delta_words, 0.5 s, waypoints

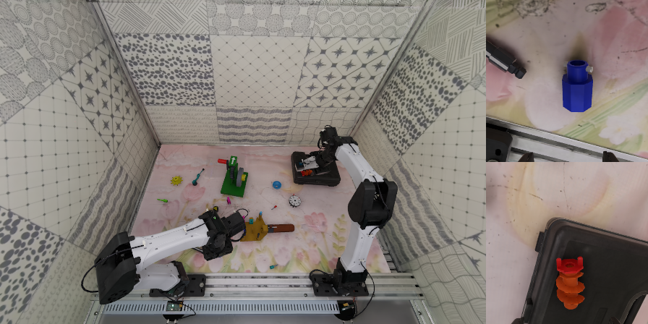R 336 737 570, -16 95 26, -22 -29 93, 49. L -82 804 211, -2 100 -2, 95 3 31, 47. Camera 888, 1 77 64, 100 -2 0

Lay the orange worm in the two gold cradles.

R right 19 down 1 away 16 tipnear 1 ccw 1 tipright 6 open 1 L right 4 down 1 away 8 tipaway 3 ccw 1 tipright 1 open 1
